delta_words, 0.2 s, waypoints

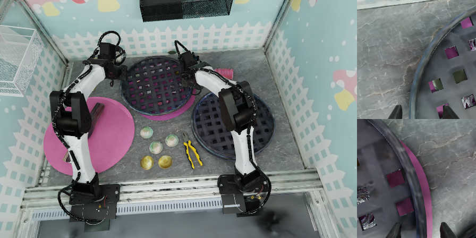R 51 830 624, 2 88 47, 99 4 -12, 43. L -298 803 666, 5 84 54, 100 0 -10, 43. Camera 899, -2 89 46, 100 2 0

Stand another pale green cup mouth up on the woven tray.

R right 11 up 7 near 4 tipnear 1 ccw 1 tipright 4 open 1 L left 1 down 19 near 13 tipnear 6 tipleft 1 open 1
